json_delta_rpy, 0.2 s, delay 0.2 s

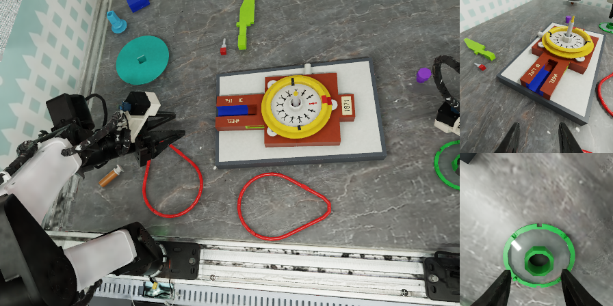R 206 -293 47, 12 16 -98, 79 -62 -1, 54. L 255 257 109, 48 -75 -46, -85 -53 -1, 37. Camera -1 3 712, 31 21 -93, 7 -98 -20

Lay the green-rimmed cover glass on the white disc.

{"right": {"position": {"x": 0.0, "y": 0.5, "z": -6.1}, "rotation": {"roll": 0.4, "pitch": 0.0, "yaw": 0.0}}}
